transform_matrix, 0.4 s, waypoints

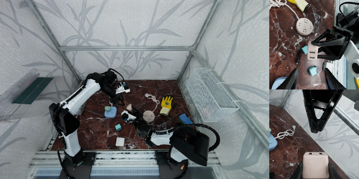R 279 -33 185, 92 40 -1, 31 -69 66, 40. L 303 22 233, -21 -61 -76, -92 -15 37, 48. Camera -48 -58 797, 64 0 -77, 0 -100 0
right matrix: -0.256 0.310 0.916 0.279 0.605 -0.687 0.402 -0.033 0.754 0.657 -0.012 0.185; gripper: 0.040
left matrix: 0.339 -0.917 -0.209 0.303 -0.775 -0.146 -0.615 0.022 0.534 0.370 -0.760 0.233; gripper: 0.048

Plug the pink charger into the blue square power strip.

right matrix: -0.326 0.313 0.892 0.274 0.523 -0.726 0.446 -0.026 0.788 0.612 0.073 0.210; gripper: 0.000
left matrix: 0.323 -0.925 -0.202 0.296 -0.751 -0.121 -0.649 0.017 0.576 0.361 -0.734 0.249; gripper: 0.049
